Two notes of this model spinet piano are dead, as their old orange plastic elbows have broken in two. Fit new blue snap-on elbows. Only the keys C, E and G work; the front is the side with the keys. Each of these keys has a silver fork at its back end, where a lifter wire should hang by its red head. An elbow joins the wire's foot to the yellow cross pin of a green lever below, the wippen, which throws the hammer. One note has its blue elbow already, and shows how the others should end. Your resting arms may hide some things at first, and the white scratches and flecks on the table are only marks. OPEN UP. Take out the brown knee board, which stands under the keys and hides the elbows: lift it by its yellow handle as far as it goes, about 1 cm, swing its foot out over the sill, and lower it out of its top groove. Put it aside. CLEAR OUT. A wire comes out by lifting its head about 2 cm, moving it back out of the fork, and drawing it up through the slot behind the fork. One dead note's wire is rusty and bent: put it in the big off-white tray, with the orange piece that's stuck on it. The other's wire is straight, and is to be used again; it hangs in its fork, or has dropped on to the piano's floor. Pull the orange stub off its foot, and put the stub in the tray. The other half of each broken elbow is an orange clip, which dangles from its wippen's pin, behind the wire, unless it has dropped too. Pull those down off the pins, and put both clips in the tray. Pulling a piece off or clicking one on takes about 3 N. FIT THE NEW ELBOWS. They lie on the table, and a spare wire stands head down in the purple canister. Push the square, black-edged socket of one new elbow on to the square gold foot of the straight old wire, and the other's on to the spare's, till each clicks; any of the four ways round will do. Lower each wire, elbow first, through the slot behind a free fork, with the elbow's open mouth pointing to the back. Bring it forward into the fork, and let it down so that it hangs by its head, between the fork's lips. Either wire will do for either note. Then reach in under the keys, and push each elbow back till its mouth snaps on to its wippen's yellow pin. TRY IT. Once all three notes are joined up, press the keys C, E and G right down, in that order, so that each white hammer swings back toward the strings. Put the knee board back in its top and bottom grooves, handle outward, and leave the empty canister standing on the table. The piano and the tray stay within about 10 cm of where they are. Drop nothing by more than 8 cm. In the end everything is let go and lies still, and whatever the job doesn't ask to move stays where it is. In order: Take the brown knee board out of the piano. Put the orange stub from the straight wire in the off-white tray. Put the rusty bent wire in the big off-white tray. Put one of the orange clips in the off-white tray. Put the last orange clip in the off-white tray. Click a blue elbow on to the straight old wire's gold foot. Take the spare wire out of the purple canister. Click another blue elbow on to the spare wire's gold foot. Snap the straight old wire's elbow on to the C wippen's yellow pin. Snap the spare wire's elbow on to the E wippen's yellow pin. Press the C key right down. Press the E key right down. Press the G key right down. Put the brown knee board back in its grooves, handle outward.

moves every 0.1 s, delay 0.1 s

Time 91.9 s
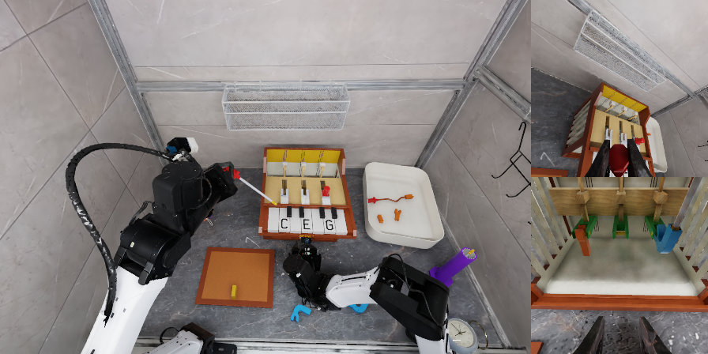C548 R525706358502534594600500498033 L478605352527525593580441493017

R467499521504503497500
R471500528503502497500
R477502531502502497500
R486503522501501496500
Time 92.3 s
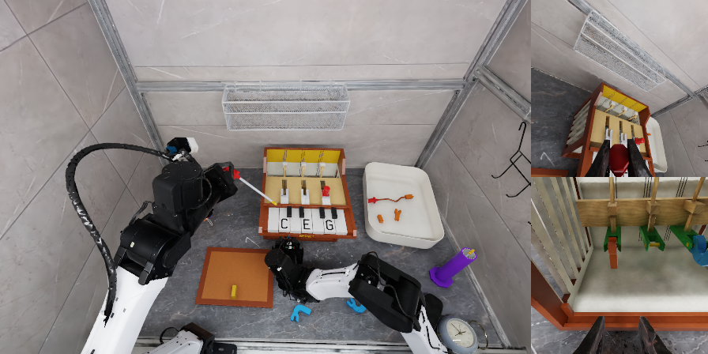C548 R512705364503529596600501497033 L478605352527525593580441493017

R496503522500501496500
R501504521499501496500
R500504523
R498505521
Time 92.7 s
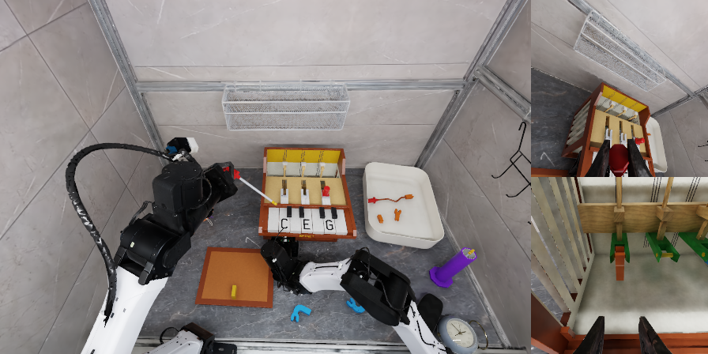C548 R511705371506527596600500494033 L478605352527525593580441493017

R497506517499498498500
R496506513499497498500
R495505512499497498500
R495503513
